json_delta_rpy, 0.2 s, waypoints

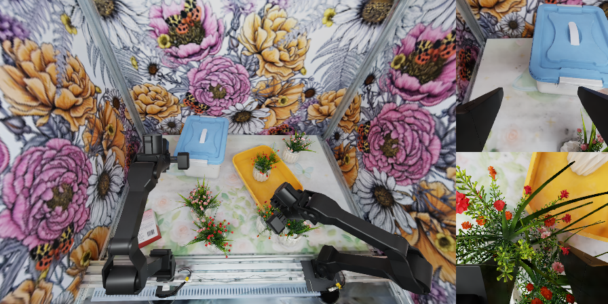R 183 -148 136, 39 15 -91, 63 -76 14, 42. L 350 302 277, 75 0 -66, 0 -100 0, 86. Camera -141 89 882, 65 -3 -76, -2 -100 2

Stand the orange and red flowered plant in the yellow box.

{"right": {"position": {"x": 12.6, "y": 9.0, "z": -29.8}, "rotation": {"roll": 0.0, "pitch": 0.0, "yaw": -0.2}, "grip": 0.49}, "left": {"position": {"x": 0.0, "y": 0.0, "z": 0.2}}}
